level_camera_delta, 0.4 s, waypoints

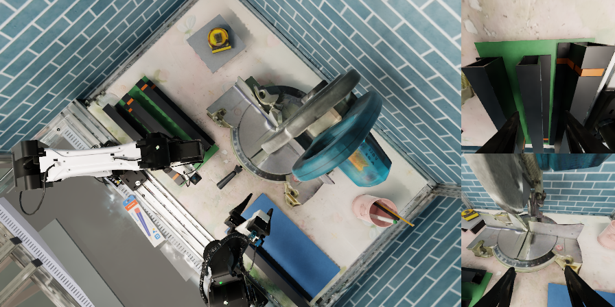R 74 659 -107, 55 38 75, 81 1 -59, 63. L -181 810 35, -3 100 5, -72 1 -70, 58. Camera 909, 0 100 5, 100 0 0

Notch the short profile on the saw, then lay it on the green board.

R500500500500500500501 L509496507500498502501
